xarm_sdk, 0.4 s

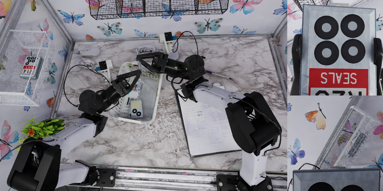R 390 85 311, 16 95 26, 48 15 -86, 57. L 341 96 286, 60 -78 18, -45 -14 88, 85. Camera 0 -5 854, 41 12 -90, 5 -99 -11
right.set_servo_cartesian([390.4, 85.0, 311.2, -73.5, -25.9, -17.1])
right.set_gripper_position(518)
left.set_servo_cartesian([341.0, 96.4, 285.9, 78.2, -25.7, 42.9])
left.set_gripper_position(771)

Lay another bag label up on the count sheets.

right.set_gripper_position(413)
left.set_servo_cartesian([354.0, 84.9, 291.7, 78.7, -26.6, 43.5])
left.set_gripper_position(774)
